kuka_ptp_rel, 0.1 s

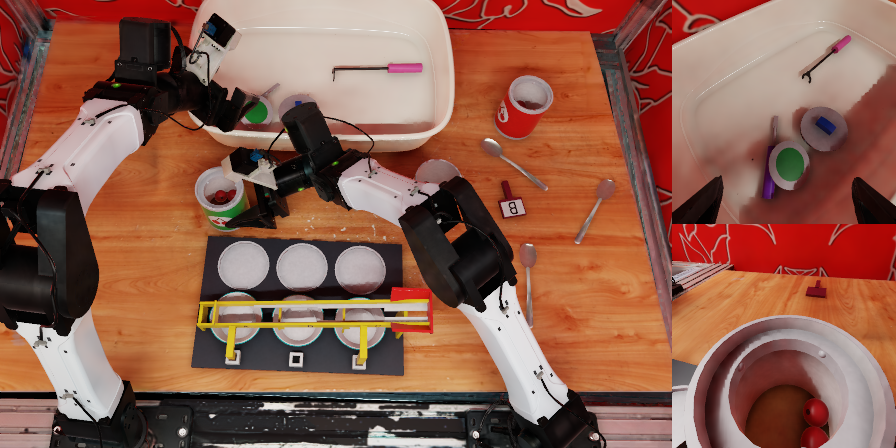R joints 39 147 104 3 -61 -34, 357 174 40, -26 92 -30, 96 26 -2, 76. L joints -6 116 86 -16 27 23, 522 169 129, 58 -52 -63, -66 -75 2, 87. Camera -12 18 860, 38 -3 -93, 1 -100 3

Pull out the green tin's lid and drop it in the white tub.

R: GRIP(35.0)
L: PTP_REL {A1 0.01, A2 0.02, A3 0.11, A4 -0.09, A5 0.02, A6 0.01}
L: GRIP(87.4)
